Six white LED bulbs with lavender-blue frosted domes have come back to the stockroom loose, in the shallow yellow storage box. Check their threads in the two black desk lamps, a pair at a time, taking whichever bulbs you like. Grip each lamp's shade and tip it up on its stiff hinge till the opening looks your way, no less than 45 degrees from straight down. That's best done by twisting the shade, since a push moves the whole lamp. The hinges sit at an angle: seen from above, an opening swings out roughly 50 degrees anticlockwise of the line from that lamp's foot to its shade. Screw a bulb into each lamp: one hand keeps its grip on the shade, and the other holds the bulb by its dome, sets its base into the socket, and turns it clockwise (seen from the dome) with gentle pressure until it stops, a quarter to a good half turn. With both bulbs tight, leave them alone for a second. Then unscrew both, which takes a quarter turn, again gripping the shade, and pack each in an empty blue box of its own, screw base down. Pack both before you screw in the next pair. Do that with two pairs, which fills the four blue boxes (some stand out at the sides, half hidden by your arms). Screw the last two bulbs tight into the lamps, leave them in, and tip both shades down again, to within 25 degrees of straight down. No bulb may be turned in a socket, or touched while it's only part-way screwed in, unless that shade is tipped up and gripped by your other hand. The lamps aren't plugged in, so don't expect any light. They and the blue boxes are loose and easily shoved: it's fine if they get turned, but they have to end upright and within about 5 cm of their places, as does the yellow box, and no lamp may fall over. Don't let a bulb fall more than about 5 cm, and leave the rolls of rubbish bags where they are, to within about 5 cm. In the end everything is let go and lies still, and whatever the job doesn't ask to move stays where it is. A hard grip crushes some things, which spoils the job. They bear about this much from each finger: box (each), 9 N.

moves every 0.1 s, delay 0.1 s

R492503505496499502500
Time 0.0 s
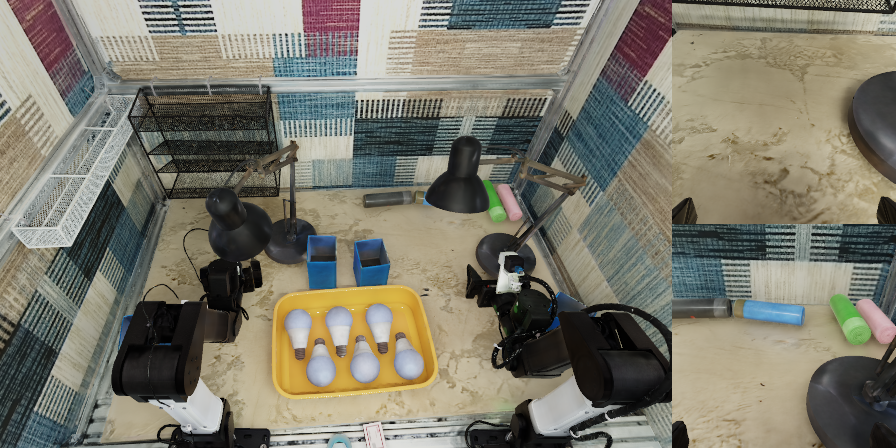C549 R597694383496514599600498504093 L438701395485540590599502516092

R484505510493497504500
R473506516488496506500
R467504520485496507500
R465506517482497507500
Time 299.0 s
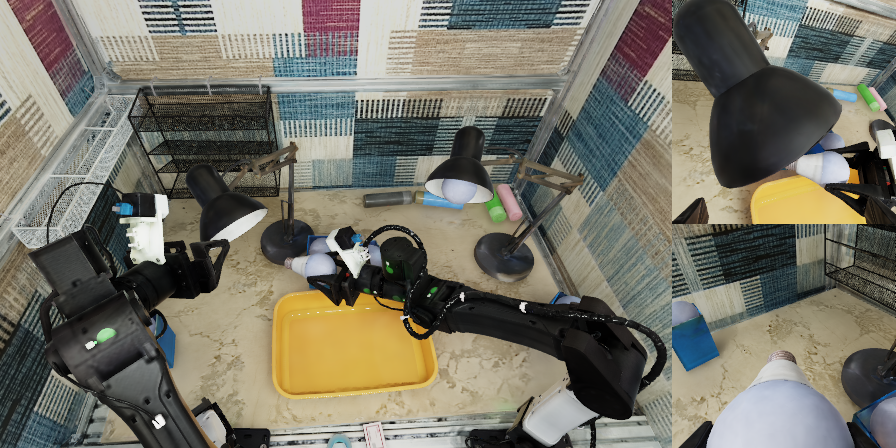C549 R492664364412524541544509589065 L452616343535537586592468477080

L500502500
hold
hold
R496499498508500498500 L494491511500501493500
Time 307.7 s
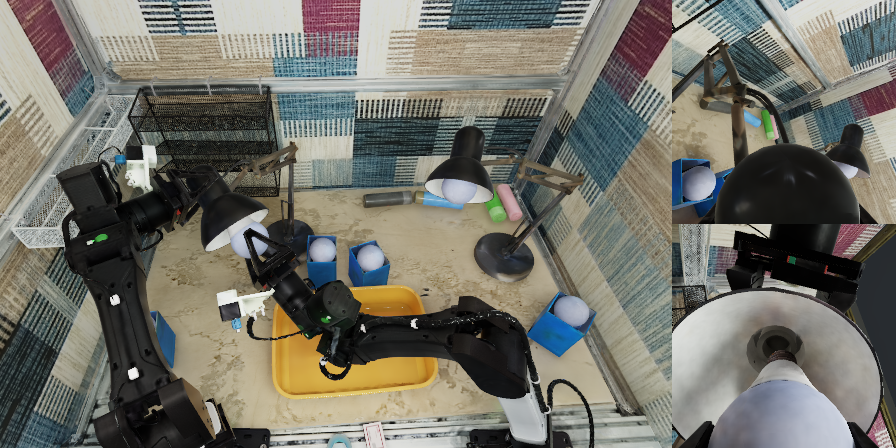C549 R462629356437455563527411463065 L446618379567515573545414477057

R494504504 L499501502
R493505504500501500500 L499501502
R493506505 L498501502
R493507506 L498501502
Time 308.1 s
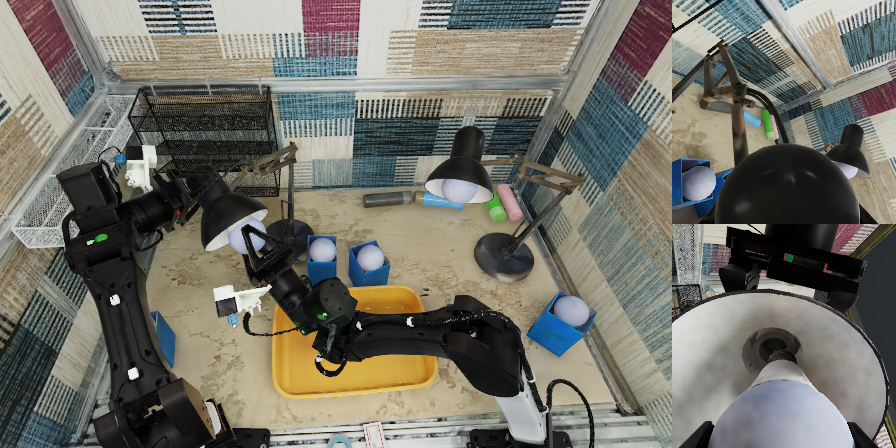C549 R461628357438453563529412462065 L446618379567515573545414477057

R494507506500501500500 L498501502
R493506506 L499501501
R491506506500501500500 L499501502
R492502507501501501500 L499501501
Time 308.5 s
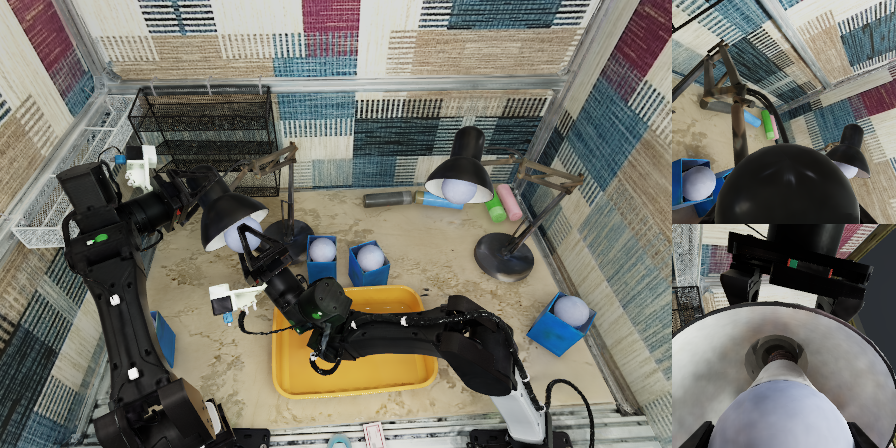C549 R459628358439452563529412462065 L446618379567515573545414477057

R492499507501501502500 L498501502
R493498507 L498501501
R495499504 L498501501
R495498505 L499501502
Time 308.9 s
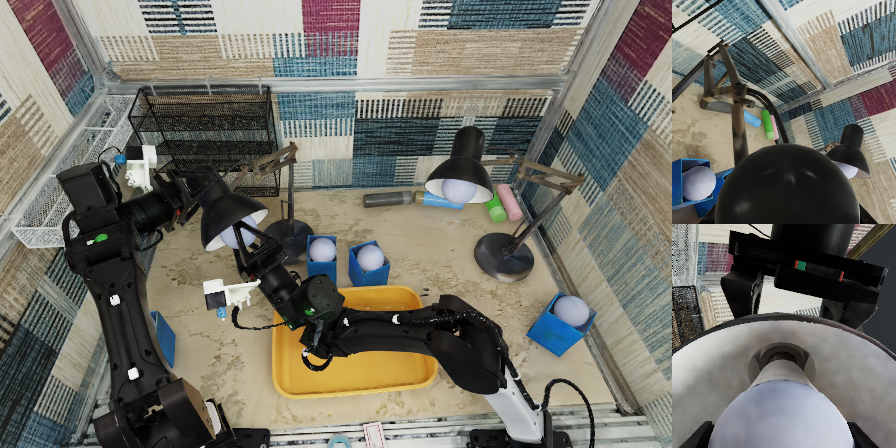C549 R457628360440451563531413461065 L446618379566515573545414477057

R495496507500498499500 L499501502
R496497506 L498501502
R497498505 L498501501
R497498504 L499501501
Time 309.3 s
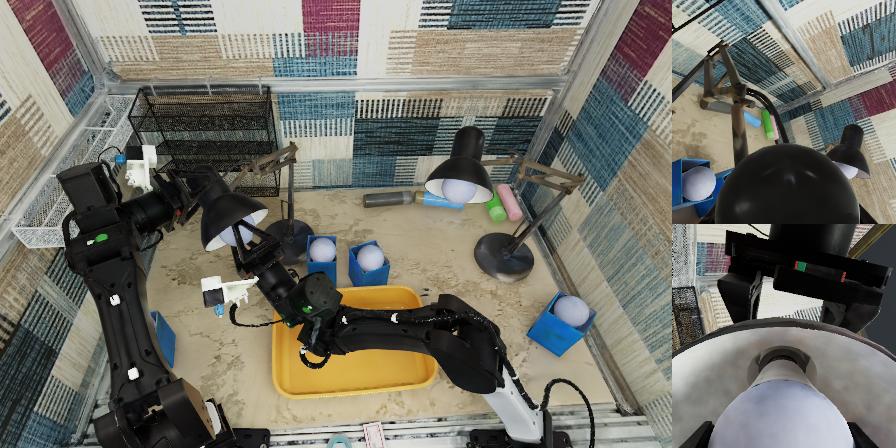C549 R457627360440451563532413462065 L446618379566515573545414477057

R497498504 L499501501
R497498504502499498500 L499501501
R497498504502499498500 L499501501
R497498504502499498500 L499501501
R497498504502499498500 L498501501
R497498504502499498500 L498501501
R497498504502499498500 L499502501
R497498505497495503490 L499501501
R497498505492491509490 L499501501
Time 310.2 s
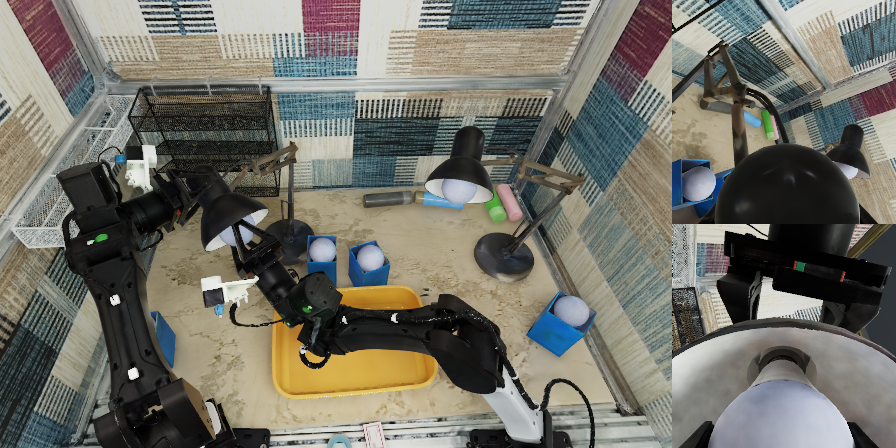C549 R457627361440451563533413463065 L446618379566515573545414477057

R497498505489487514490 L499501501
R497499504487486517490 L499501501
R497499504486485518490 L499501501
R497500504485484519490 L499501501
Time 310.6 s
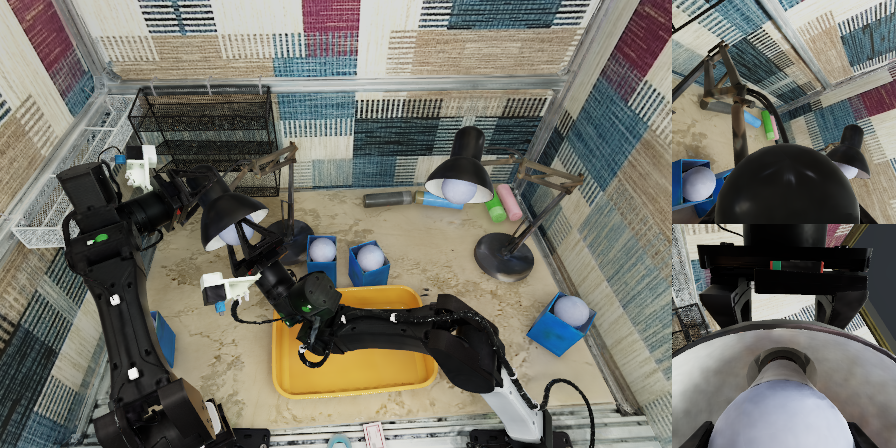C549 R457627361441450563547415477065 L446618379566515573545414477057

R497500503484484519490 L499501501
R497500503484484520490 L499501501
R497501503484484520490 L499501501
R497501503484484520490 L499502501
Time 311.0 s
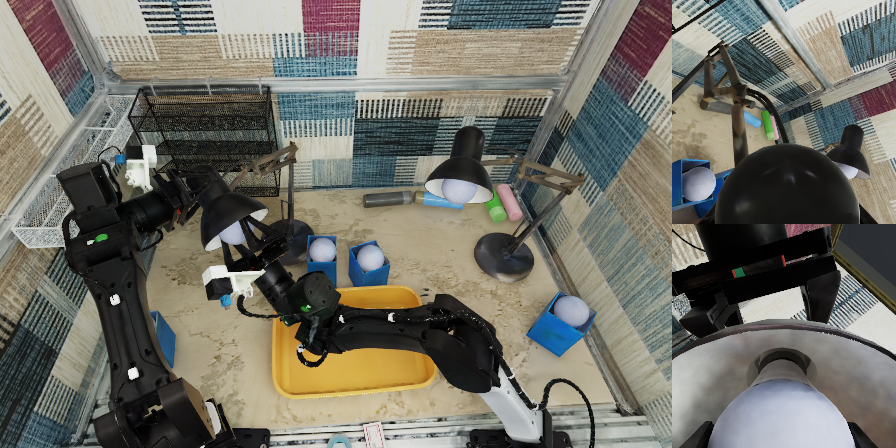C549 R457627362442448563567425500065 L446617379566515573545414477058

R497501502483484520490
R497501502483484520490
R497501502483484520490
R497501502483484520490
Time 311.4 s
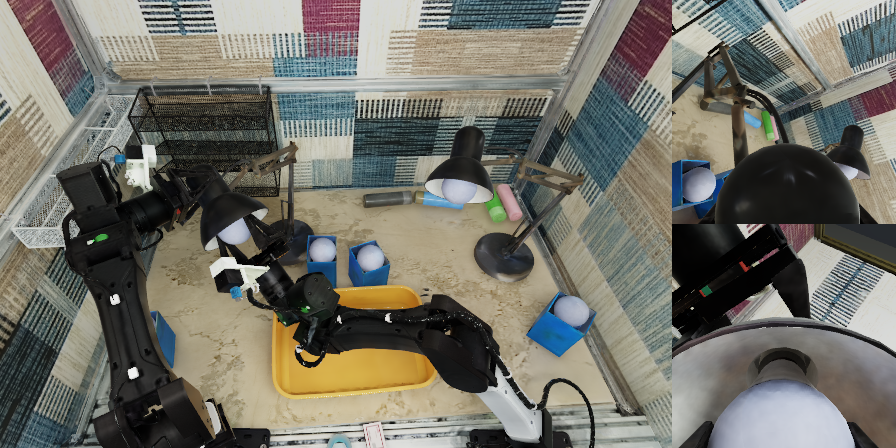C549 R457627363443447563578442522065 L446617379566515573545414477058

R497501502482485520490
R497501502482485520490
R497501502482485520490
R497501502482484519490 L499502500
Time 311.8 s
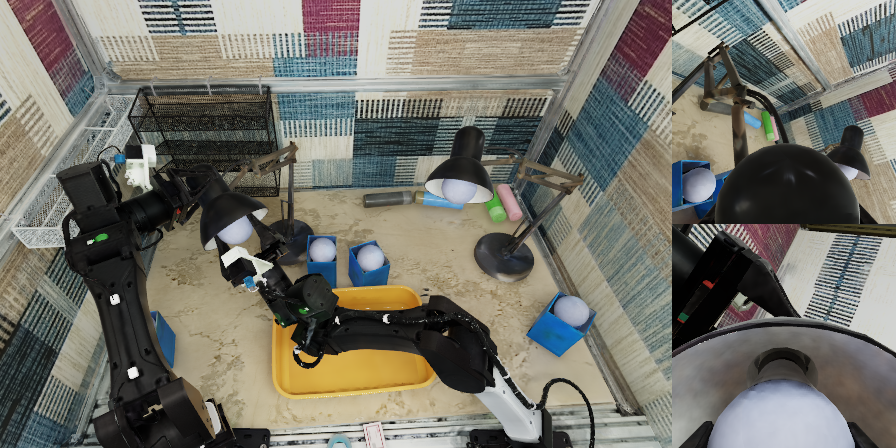C549 R457627363445447565584464541065 L446617379566515573545414477058

R496502502483484519490 L500502500
R496502502483484520490 L500502500
R496502502483484520490 L500502499
R496502502482484520490 L500502499
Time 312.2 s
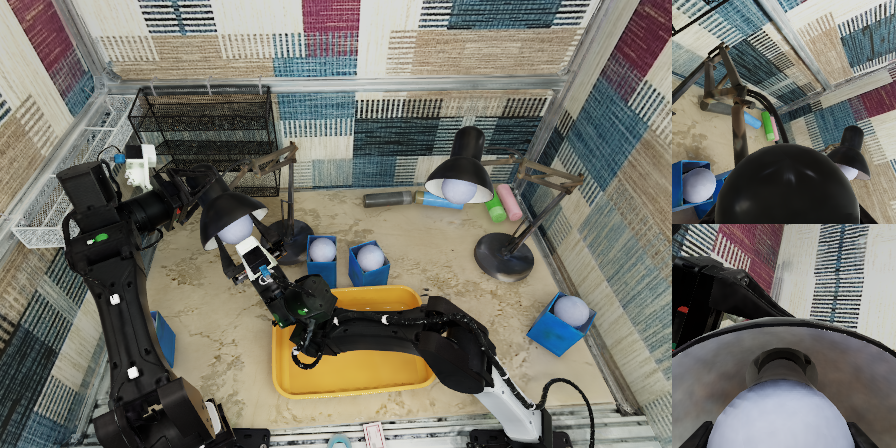C549 R457628363447447566582487556065 L446617379566515574545414477058

R496502502482484520490 L500502499
R496502502481483521490 L500502499
R496502502479481523490 L500502499
R500500500500500500490 L500502499
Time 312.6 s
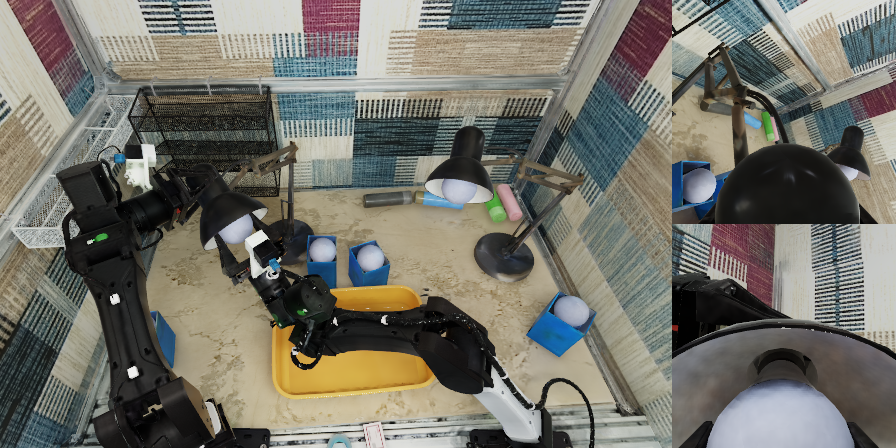C549 R457628364447447566579498561065 L446617379566515574545414477058

R500500500500500500490 L500502499
L500502499
L500502499
R500501500500500500522 L500502499
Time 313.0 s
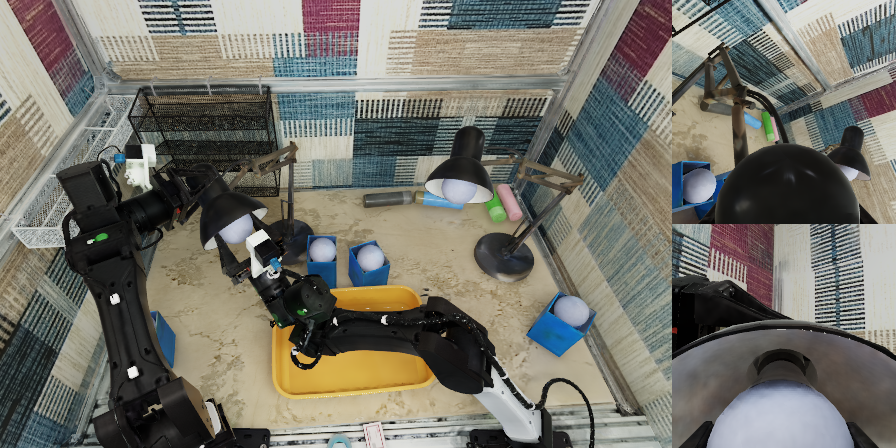C549 R457628364447447566579498562065 L446617379566515574545414477058

R500501500500500500522 L500502499
R500501500500500500515 L500502499
R499503501 L499502500
R506511491
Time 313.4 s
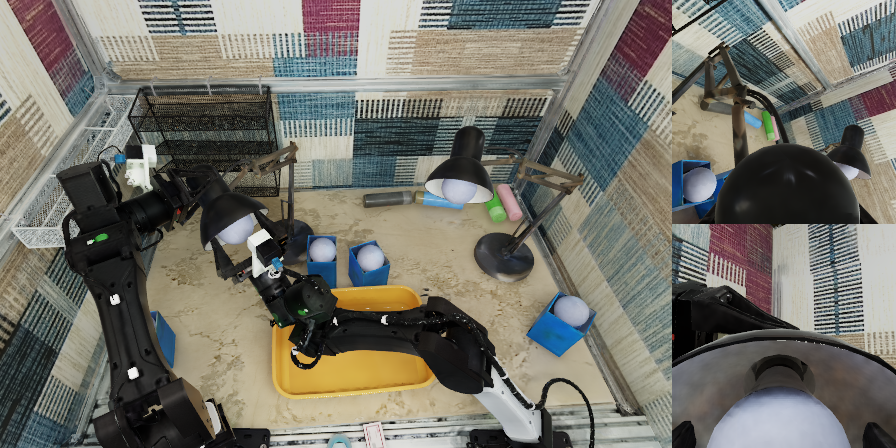C549 R458627364448446566579500562086 L446617379566515573545414477058

R513519482
R518532479498501494500
R522531477497502492500
R520514481499502494500 L499502501
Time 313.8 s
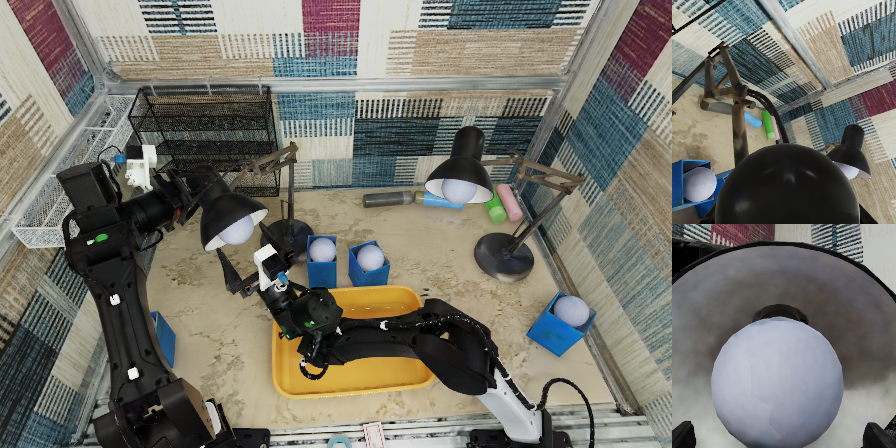C549 R461640360444453568578496562086 L446618379566515573545414477058

R520508497498504492500
R519511512497506487500
R516513515496505486500 L499502501
R518517523495507484500 L499502501
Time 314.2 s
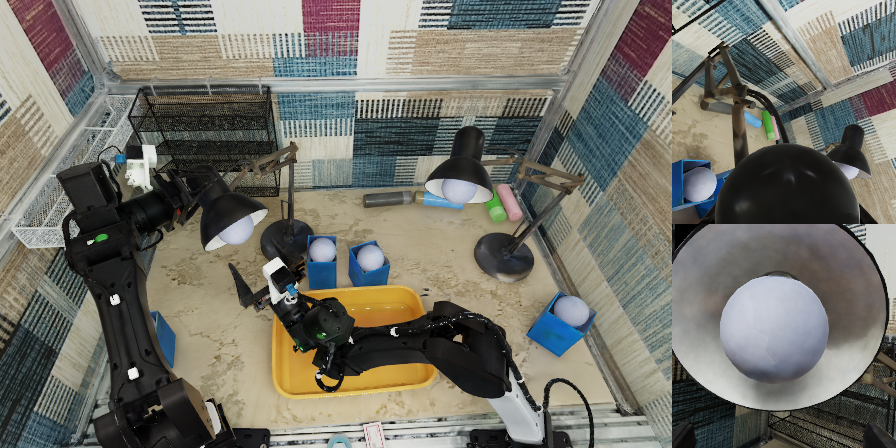C549 R465643360442459570579491560086 L446617379566515573545414477058

R521519529493508482500
R522521530492508482500 L499502501
R525513532492507484500 L499502501
R527506532492507486500 L499502501
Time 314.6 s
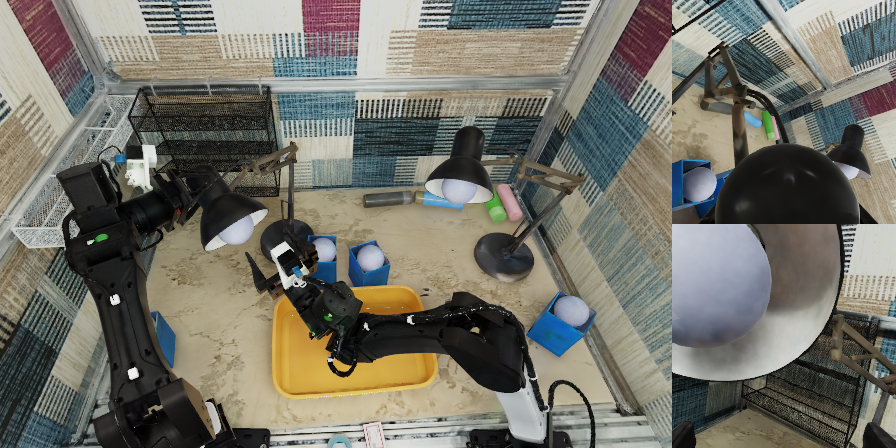C549 R471647370443471577582483555086 L446618379566515573545414477058

R528502533491506488500 L499502501
R521502522492504491500
R519496519493502494500 L499502501
R518489519493502496500 L499501501
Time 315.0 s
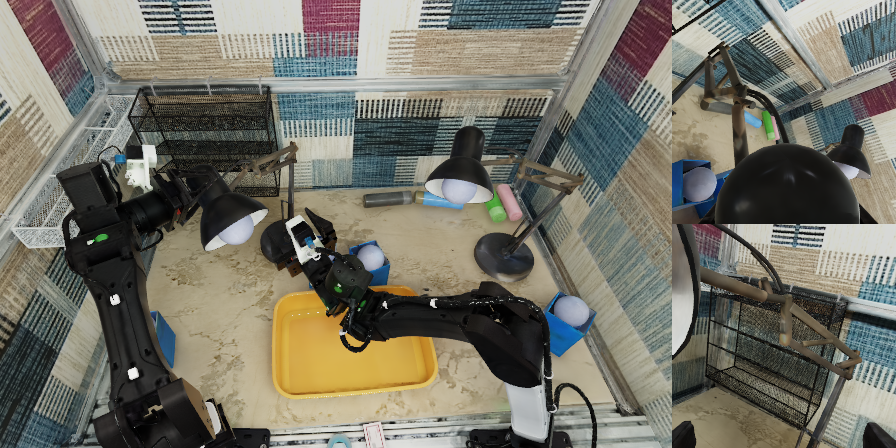C549 R480646382448481583585480549086 L446618379566515573545414477058

R520478520493501498500
R516474515496500500500
R520469515496500501500 L499501501
R520470513495499501500
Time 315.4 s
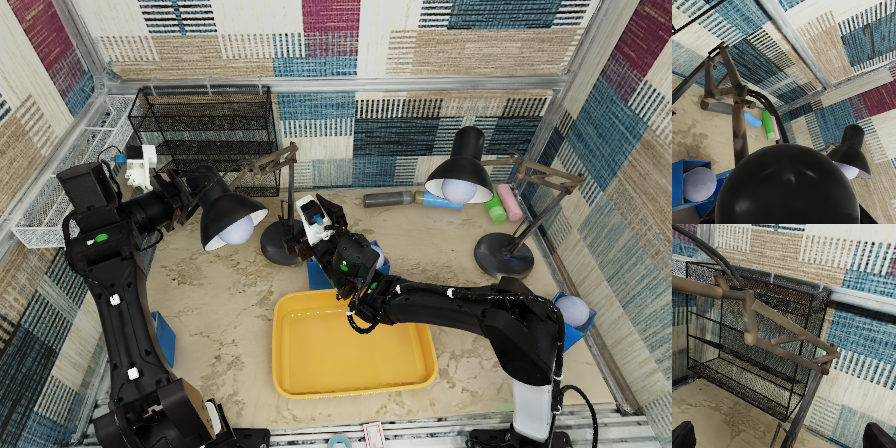C549 R487641389451486586587482546086 L446618379566515573545414477058

R521469515494498501500 L499502501
R516473509496498501500
R519471509496498502494 L499501501502500502490
R521472509495498501494 L499500501503501504490
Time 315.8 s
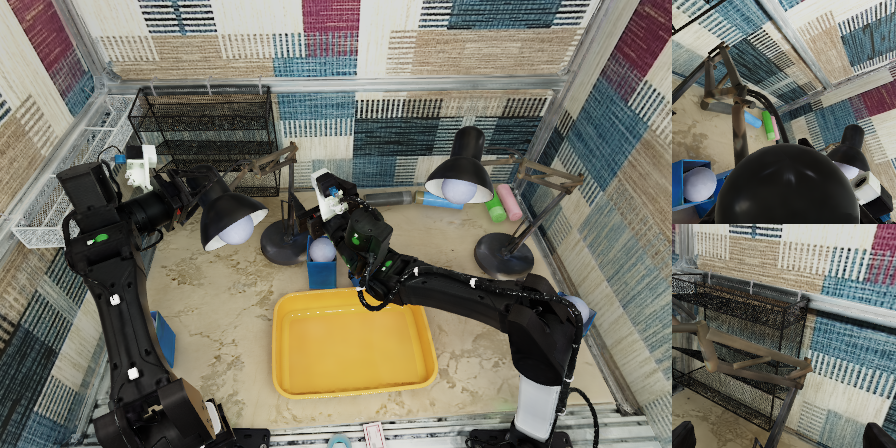C549 R492634394453488587588485546085 L446618379566515573545414477058

R525469511494498501500 L499500501504501505490
R520472505495497502500 L499500501505501505490
R524471504495497502500 L499500500507501507490
R524473503494497502500 L499499500509501509490
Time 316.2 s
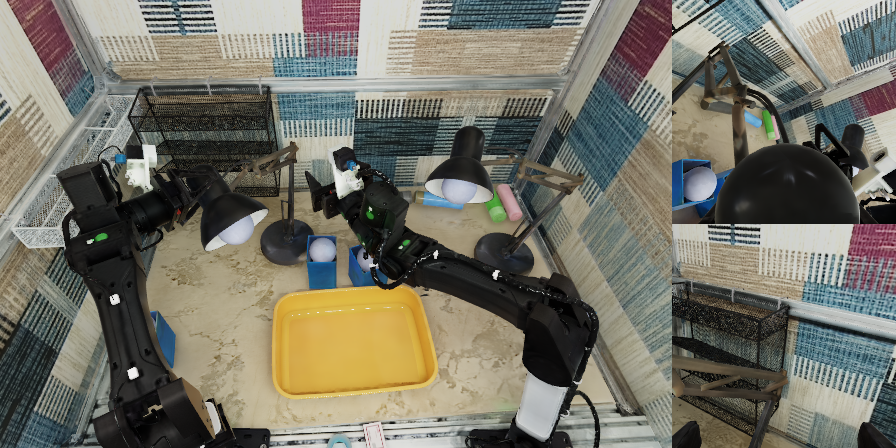C549 R501625400454491588589490545080 L446617379566515573546414477058

R527471505493497502500 L499499500512502511490
R521475502495497502500 L499499500512502511490
R525474500495497502500 L499499500513501511490
R527475499494497502500 L499499500514501511490
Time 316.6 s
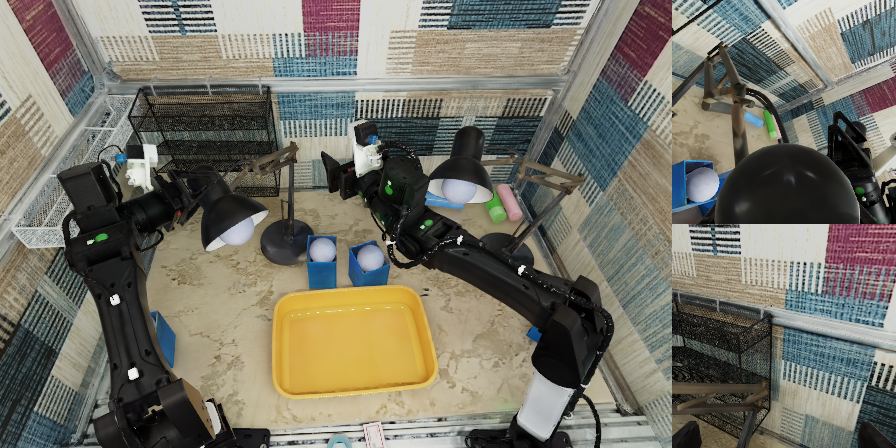C549 R509617404455494589589495545080 L446618378567515573547416474058

R530473499493497502500 L499499500515501512490
R524475497495497502500 L498499500514500511490
R527475495494497503500 L498499500515500511490
R528477493494496503500 L499500500516500512490
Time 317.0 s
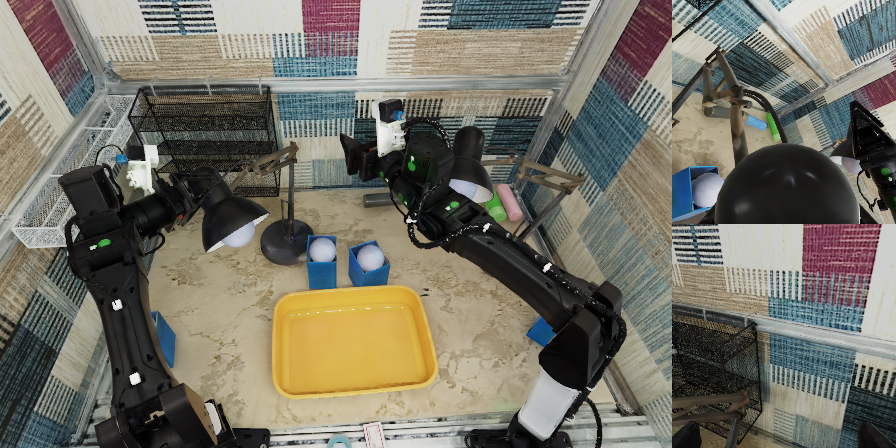C549 R518609407456497590590499544080 L447618378566513574551420468058

R532476493493496503500 L499500499517500512490
R526480492494496503500 L498500500515500511490
R528480490493497503500 L499500500516500511490
R530483488492497503500 L499500500517499512490
